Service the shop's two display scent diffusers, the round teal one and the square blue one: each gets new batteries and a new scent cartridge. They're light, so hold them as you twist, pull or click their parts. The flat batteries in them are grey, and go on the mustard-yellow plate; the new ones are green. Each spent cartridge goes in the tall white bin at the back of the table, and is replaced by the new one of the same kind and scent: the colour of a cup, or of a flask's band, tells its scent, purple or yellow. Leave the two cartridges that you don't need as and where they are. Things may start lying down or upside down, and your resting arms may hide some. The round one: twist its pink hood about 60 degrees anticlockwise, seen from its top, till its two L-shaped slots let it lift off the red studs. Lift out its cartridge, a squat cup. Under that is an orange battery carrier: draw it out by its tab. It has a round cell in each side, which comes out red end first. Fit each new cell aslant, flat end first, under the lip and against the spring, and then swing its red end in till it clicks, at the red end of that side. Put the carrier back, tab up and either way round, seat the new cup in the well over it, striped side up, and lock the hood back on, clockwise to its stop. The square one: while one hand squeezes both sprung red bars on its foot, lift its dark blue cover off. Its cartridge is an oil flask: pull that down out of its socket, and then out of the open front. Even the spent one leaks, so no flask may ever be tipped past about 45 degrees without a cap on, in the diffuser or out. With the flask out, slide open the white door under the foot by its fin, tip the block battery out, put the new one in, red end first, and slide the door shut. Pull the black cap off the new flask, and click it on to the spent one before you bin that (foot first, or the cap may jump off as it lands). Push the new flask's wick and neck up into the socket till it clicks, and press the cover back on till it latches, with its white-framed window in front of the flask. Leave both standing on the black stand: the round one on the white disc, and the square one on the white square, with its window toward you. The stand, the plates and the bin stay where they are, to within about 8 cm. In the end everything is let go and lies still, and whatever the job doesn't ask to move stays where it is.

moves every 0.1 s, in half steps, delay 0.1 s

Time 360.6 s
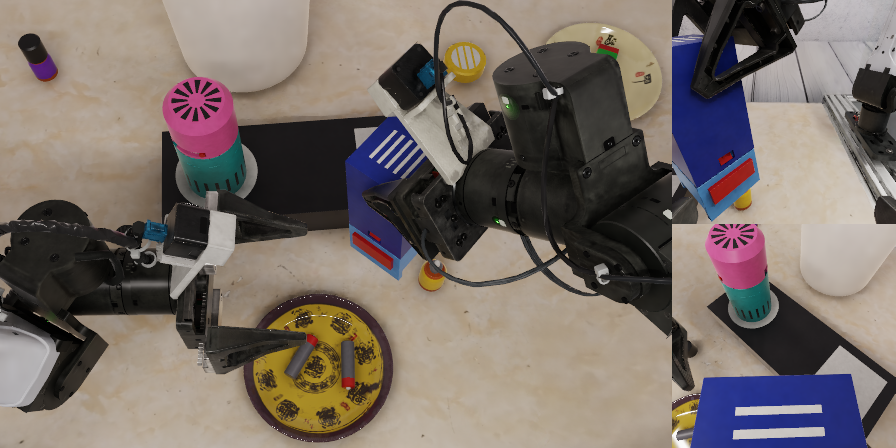C566 R512632325443566548566502576064 L493642303600502501501498400092

R467428434513434517490
R467420434515434518490
R466420436515436520490
R471432440513442517490
R476444446510448516490
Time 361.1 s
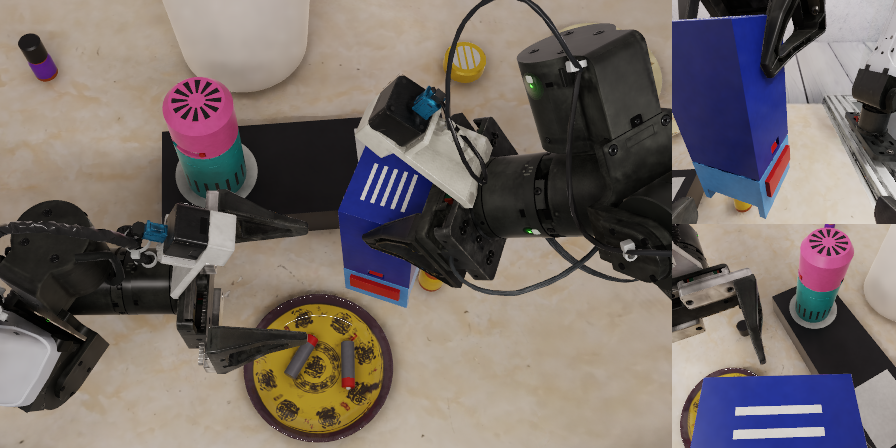C566 R509627314428565524534503594064 L494642303600501501501498400092

R480456458508462515490
R483456463506466515490
R483454467506470515490
R482450467507470517490
R482450467507470517490
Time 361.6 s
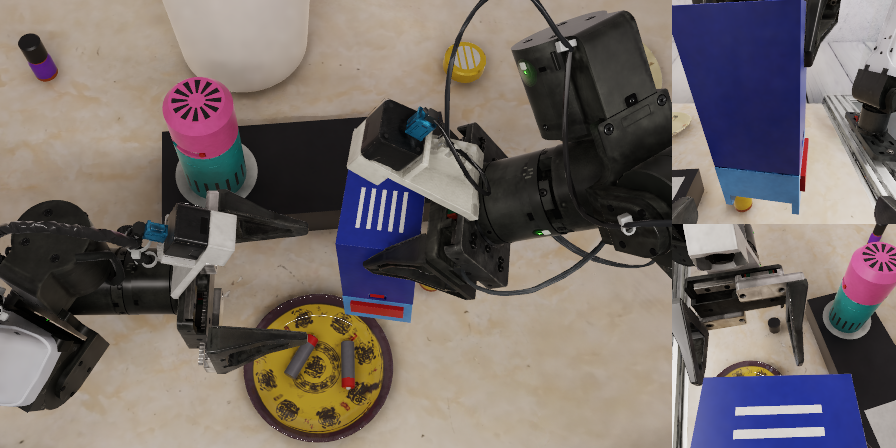C566 R507626309425565510516503599064 L494642303600501501501498400092

R484452465505470516490
R483454467503472516490
R486456472503478516490
R487458475503484516490
R489460477503486518490
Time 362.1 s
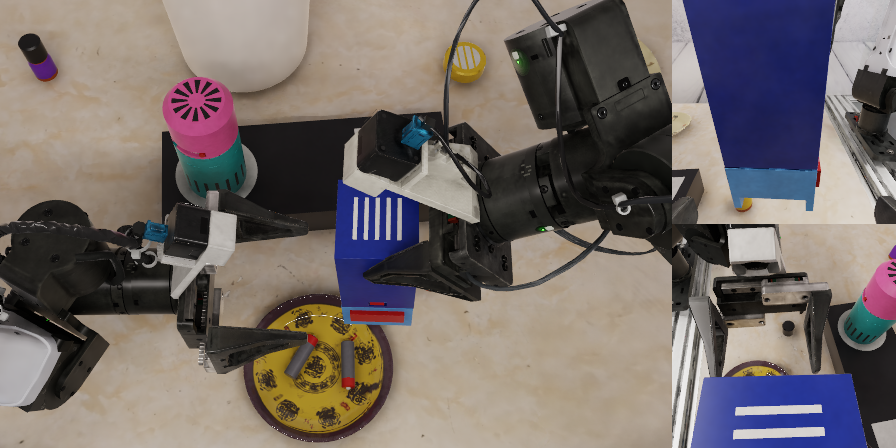C566 R506624306424565503506502600064 L494642303600501501501498400092

R487458481503488518490
R487458481503488518490
R489460482503490518490
R490462484501492515490
R492468487503494511490
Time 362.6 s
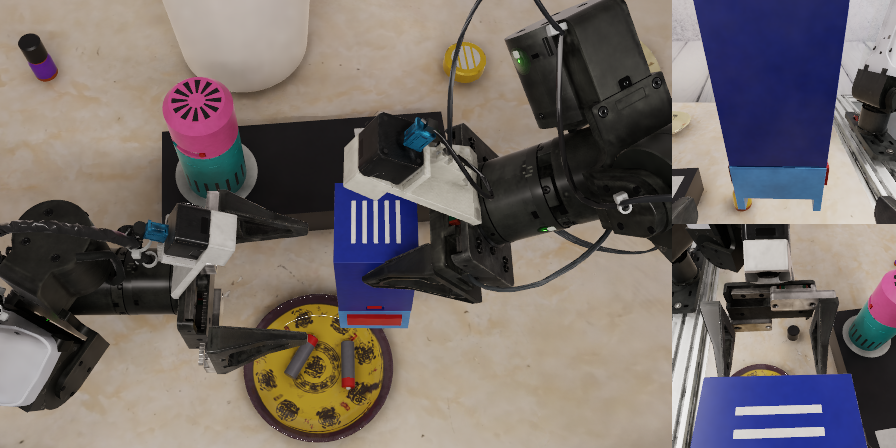C566 R505623305422563501503502600064 L494642303600501501501498400092

R494474492503496509490
R498482493503498505490
R499494496
hold
hold
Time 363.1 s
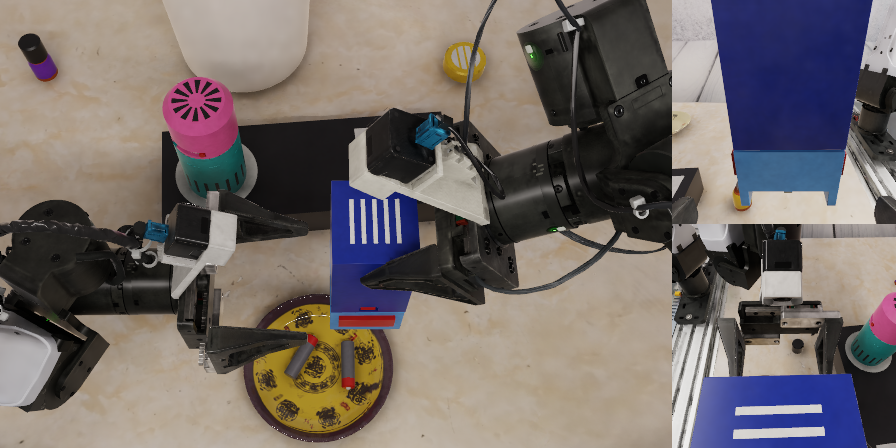C566 R505619304419559499500501600064 L494642303600501501501498400092

R499504502
R499504502
R499504502
R499502502
R501504503
R501502504
R501502504
hold
L515502499501498503500
L529504495501498504500
R499504502 L526504498
R499504502 L524502504503496503500
R499504502 L522500509503494503500
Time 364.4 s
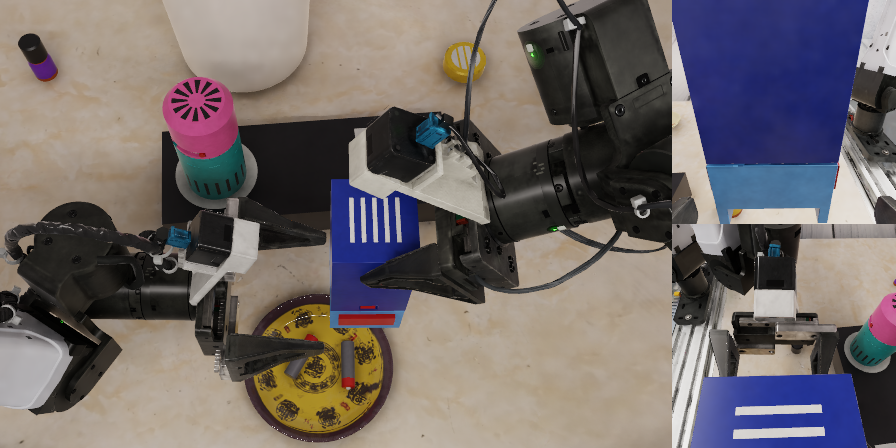C566 R505618304419559500500501600064 L498643302600503499499497400092

R501504503 L525500506503494503500
L517502506
L514504509
L514504509
L516502508
